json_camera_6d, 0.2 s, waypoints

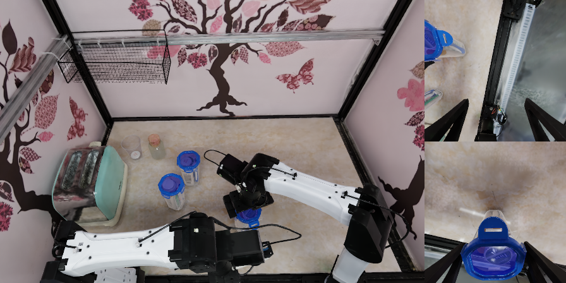R 108 211 786, 1 57 82, 94 -27 18, 92. L 41 312 601, 26 57 78, 21 75 -63, 91. Camera 882, -2 -64 -77
{"right": {"position": [0.108, 0.211, 0.786], "rotation": [-0.329, -0.775, 0.539, 0.944, -0.273, 0.183], "gripper": 0.092}, "left": {"position": [0.041, 0.312, 0.601], "rotation": [0.942, -0.326, -0.074, 0.210, 0.751, -0.626], "gripper": 0.091}}

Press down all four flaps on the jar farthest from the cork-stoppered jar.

{"right": {"position": [0.107, 0.211, 0.786], "rotation": [-0.320, -0.778, 0.540, 0.947, -0.262, 0.184], "gripper": 0.092}, "left": {"position": [0.040, 0.312, 0.601], "rotation": [0.942, -0.327, -0.074, 0.211, 0.751, -0.626], "gripper": 0.092}}
